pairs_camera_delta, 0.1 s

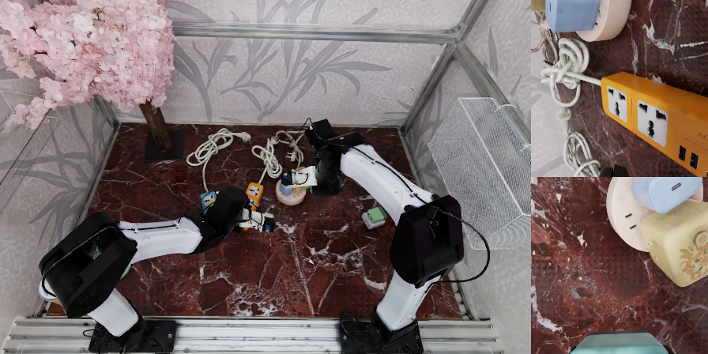R 155 28 849, -1 35 94, -5 -94 35, 41. L -60 75 870, 30 -25 92, -25 91 33, 0. Camera 854, 2 -57 -82

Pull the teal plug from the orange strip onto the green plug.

R: position x=+58 y=+22 z=+4 rotation rx=-2.4 ry=+11.8 rz=-10.7 grip=-13
